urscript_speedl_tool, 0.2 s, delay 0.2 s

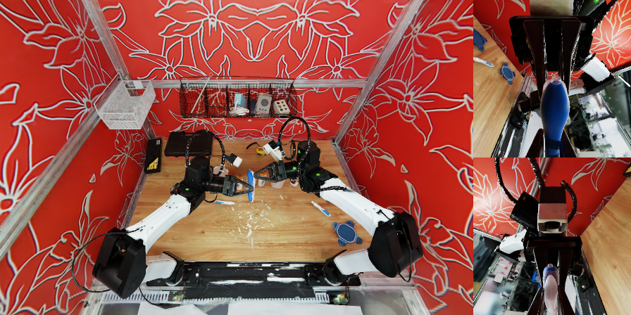R 70 553 385, -99 7 -13, 1 89 46, 14. L 44 575 343, 99 6 -12, 0 -89 -46, 14. Camera 873, 0 76 65, 100 0 0

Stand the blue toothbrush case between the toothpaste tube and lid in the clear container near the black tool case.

speedl(in_tool([-0.003, 0.001, -0.002, 0.00, 0.00, 0.00]), a=5) # right
rq_move(219) # right
speedl(in_tool([-0.001, -0.002, 0.000, 0.00, 0.01, 0.01]), a=5) # left
rq_move(240) # left
